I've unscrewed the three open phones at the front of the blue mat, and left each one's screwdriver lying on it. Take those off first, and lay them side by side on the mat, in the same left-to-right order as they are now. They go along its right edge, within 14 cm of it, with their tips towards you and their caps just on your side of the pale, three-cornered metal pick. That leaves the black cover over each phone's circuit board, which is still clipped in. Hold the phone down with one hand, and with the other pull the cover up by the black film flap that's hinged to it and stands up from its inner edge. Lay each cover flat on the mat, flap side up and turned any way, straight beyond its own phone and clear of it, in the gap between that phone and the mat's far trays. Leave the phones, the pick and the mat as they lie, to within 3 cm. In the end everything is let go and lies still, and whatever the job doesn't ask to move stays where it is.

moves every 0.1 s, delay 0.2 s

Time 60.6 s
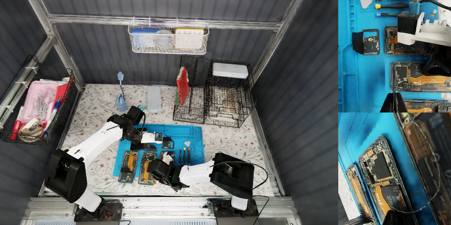C555 R482731323450574544563566460000 L481703340543590503493506400001

R521477495498491501500 L502500526523497502500
R527475492498487501500 L502501528525497502500
R529478492497485500500 L502500530526497502500
R521489491497488498500 L502500530527497501500
R514498491497491497500 L503498530528498501500
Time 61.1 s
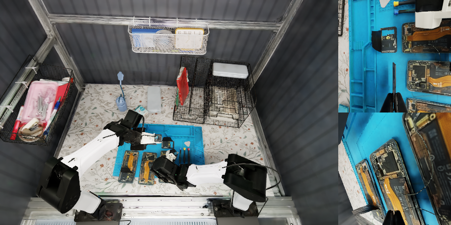C555 R486723322445573541563569463000 L480704345543587524495528404001

R508504491497493497500 L504506530524498501500
R508504493498495498500 L504512531521498500500
R507503493498496498500 L504515526515498500500
R507503494498497498500 L504518518511498500500
R505500496 L503516510508498501500
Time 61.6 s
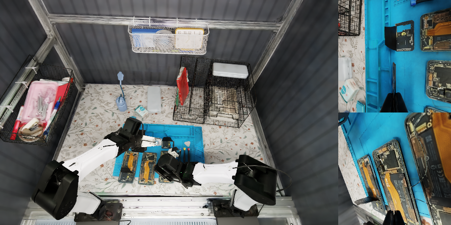C555 R488721321443573536566568467000 L480709350544579543496549413001

R503498499 L503514503506498500500
R502498500 L503512498501498501500
L503511495497498500500
L503509495489498500500
L502512493481498500500
